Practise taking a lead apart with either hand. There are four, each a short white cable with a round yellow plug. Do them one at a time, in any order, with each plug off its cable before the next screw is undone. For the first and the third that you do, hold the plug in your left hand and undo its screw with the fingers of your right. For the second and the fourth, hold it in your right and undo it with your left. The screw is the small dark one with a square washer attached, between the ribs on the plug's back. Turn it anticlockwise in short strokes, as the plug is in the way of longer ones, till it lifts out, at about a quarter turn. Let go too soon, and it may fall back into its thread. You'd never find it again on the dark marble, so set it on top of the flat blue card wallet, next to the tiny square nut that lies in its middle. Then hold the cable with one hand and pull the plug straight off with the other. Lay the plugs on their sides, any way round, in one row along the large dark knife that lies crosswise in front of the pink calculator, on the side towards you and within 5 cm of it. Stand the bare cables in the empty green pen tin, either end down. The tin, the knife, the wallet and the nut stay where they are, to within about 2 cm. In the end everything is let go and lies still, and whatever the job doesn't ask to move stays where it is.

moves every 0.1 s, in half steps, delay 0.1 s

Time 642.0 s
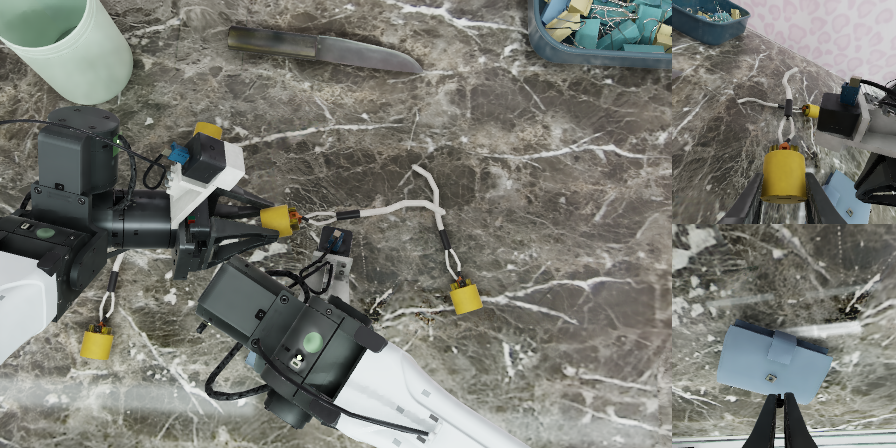C581 R497676240496600500598504479007 L489662272595532502514462408031

R510528492498500490500 L502492498
R510528492498500490500
R510526492498500490500
R510518494498500492500
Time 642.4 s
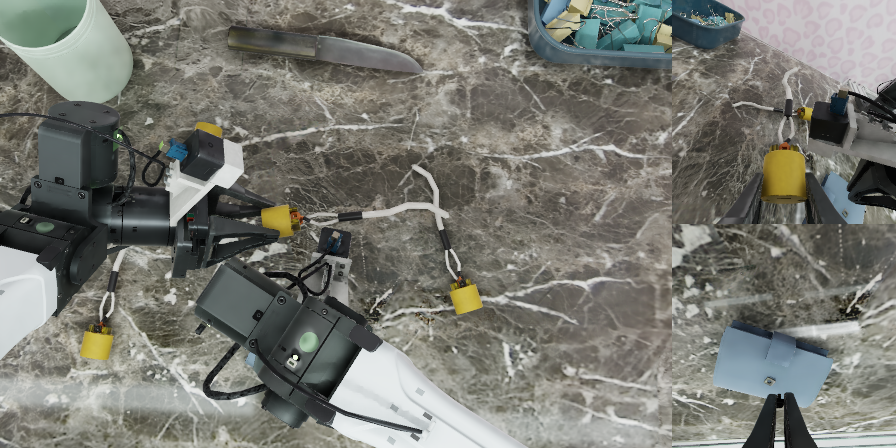C581 R497678240498600500598502479007 L490661271595530499511461408031

R506508498
hold
hold
hold
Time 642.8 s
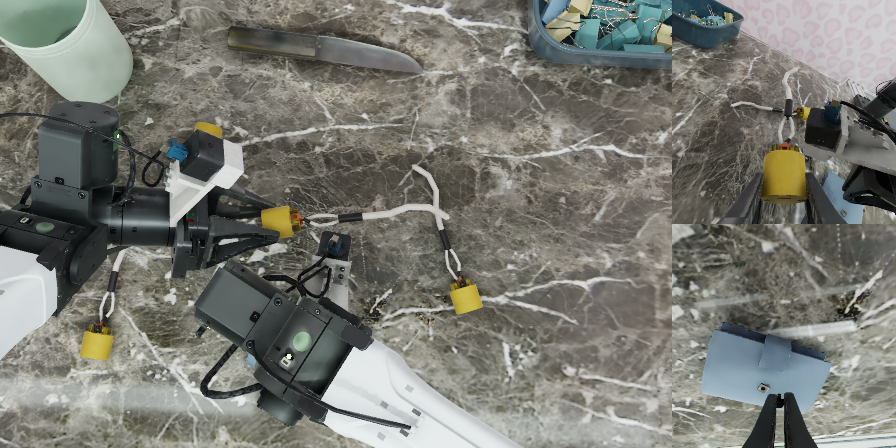C581 R498680239500600500598500479007 L490661271595530499511461409031

R502506498
R502512496
R502512496
R498514498
R494516500
R494512500
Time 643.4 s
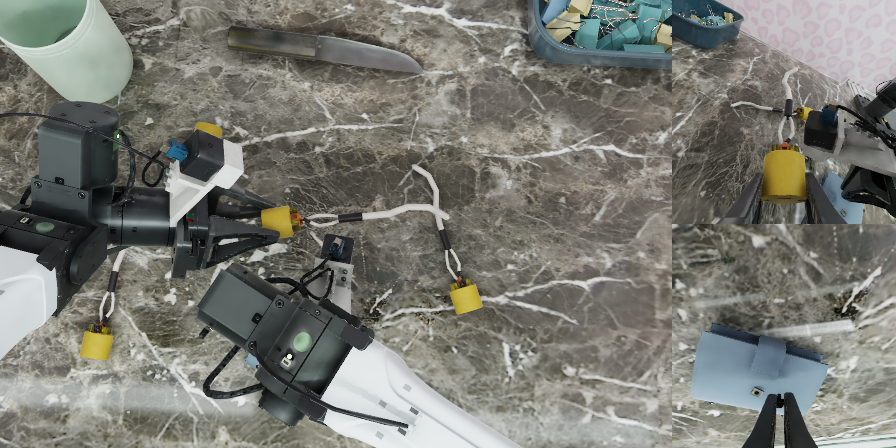C581 R499681239501600499598499479007 L490661271595530499511461409031

R494508500
R494504500
R494502502
R496502502
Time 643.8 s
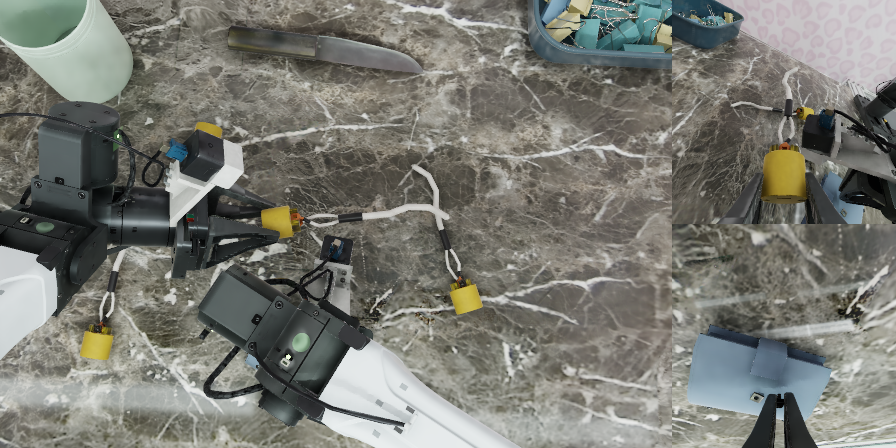C581 R499682239501600499598499479007 L490661271595530499511461409031

R496502500
hold
hold
hold
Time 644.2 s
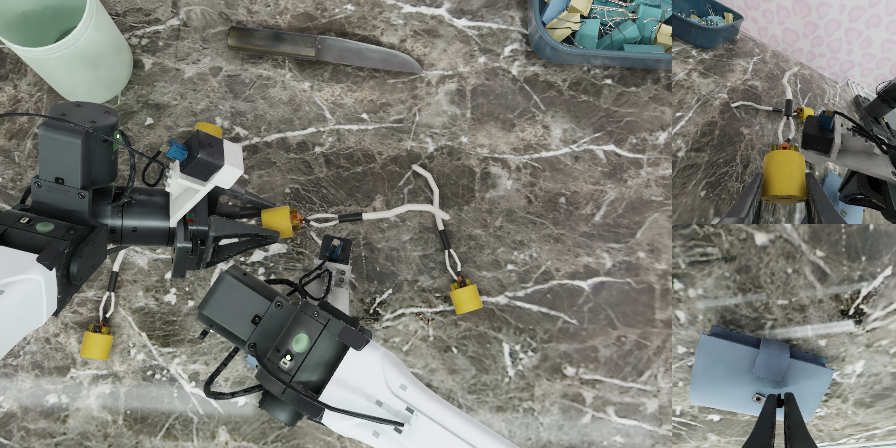C581 R498683239501600499598499479007 L490661271595530499511461409031

hold
hold
hold
R500500500500500500508
R500500500500500500508
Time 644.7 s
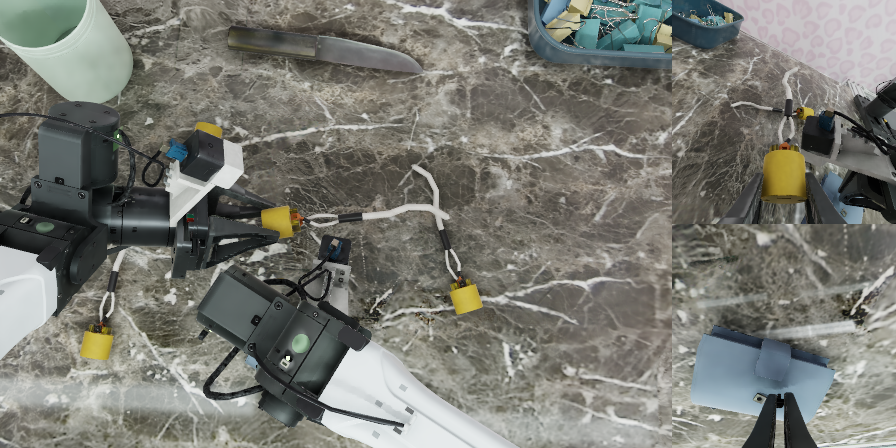C581 R498683239500600499598500479008 L490661271595530499511461409031

R500500500500500500506
hold
hold
hold
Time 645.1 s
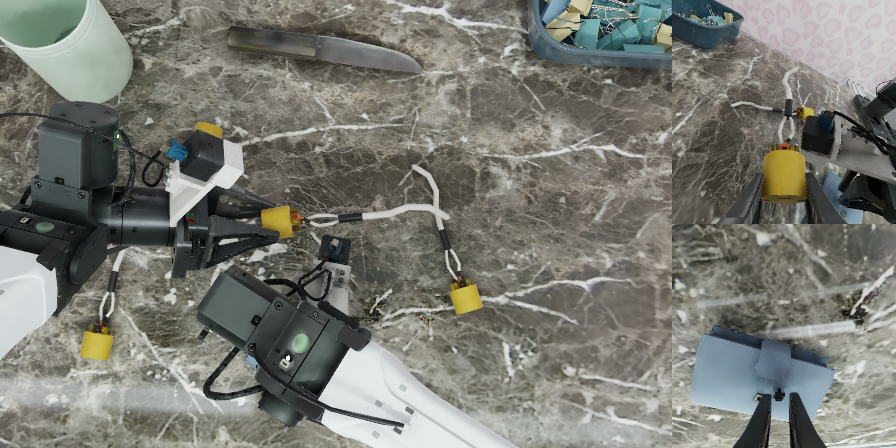C581 R498683239500600499598500479014 L490661271595530499511461409031

R494488502502504508500
R490474506505506514500
R491444520512512533500
R490410535519518553500
R501382554526526577500
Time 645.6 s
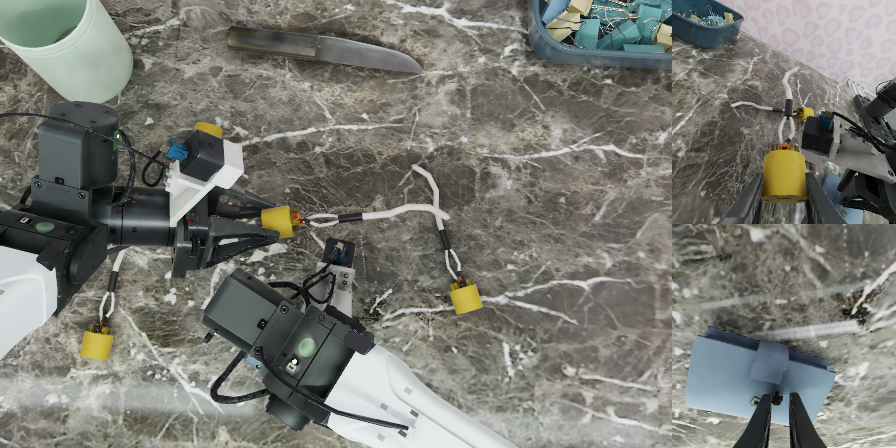C581 R499683238496600501597504476014 L490661271595530499511461409031

R508374578532532591500
R520388585534534594500
R522400583534532594500
R520404585537530598500
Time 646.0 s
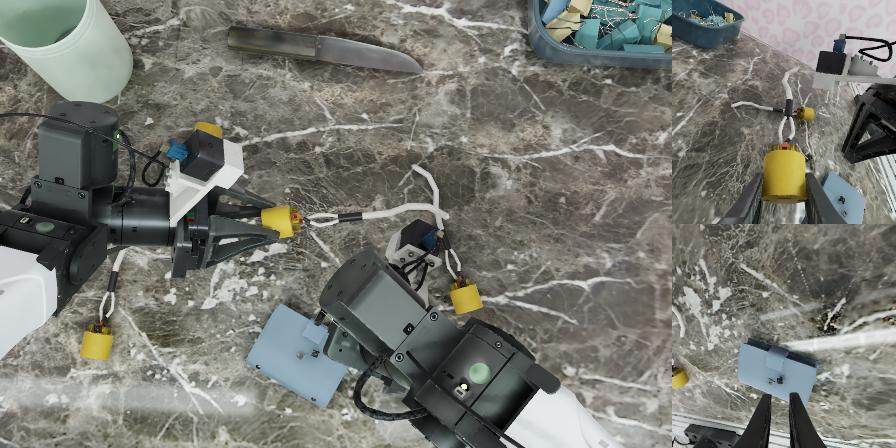C581 R508670247464592517583540462014 L490661271595530499511461409031

R522398589541530600500
R528394589545528600500
R534390588551528598500
R536400580548524586500
